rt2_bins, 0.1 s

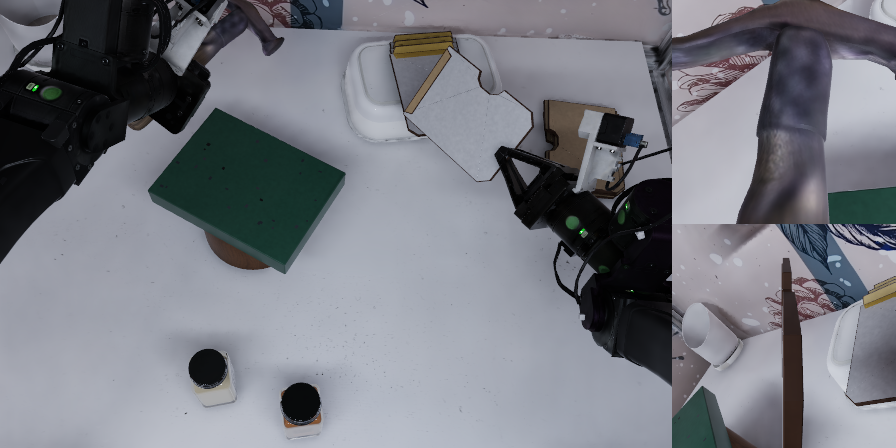R 408 -221 195, 79 61 -10, 41 -64 -66, 5. L 471 152 263, 75 -22 -62, -49 -81 -32, 31. Camera -12 4 833, 45 -3 -89, 1 -100 4

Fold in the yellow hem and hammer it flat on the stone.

0 128 128 128 95 103 134 255 127 129 127 129 128 128 253
